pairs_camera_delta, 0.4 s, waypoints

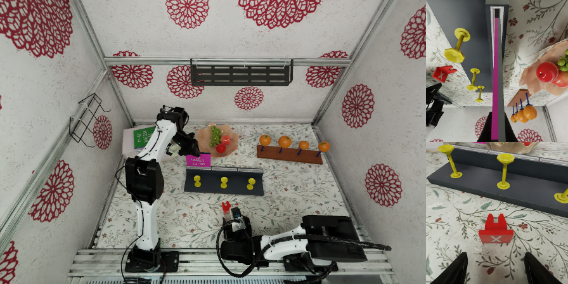R 82 326 831, -23 -36 90, 96 -21 17, 65. L -71 54 882, 50 57 66, 5 -77 63, 6. Camera 894, 0 -63 -78

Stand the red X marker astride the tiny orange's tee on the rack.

R: position x=-3 y=-3 z=+5 rotation rx=-0.2 ry=-0.4 rz=+0.1 grip=+1 | L: position x=+0 y=+1 z=+2 rotation rx=+0.3 ry=-0.4 rz=+0.3 grip=-6
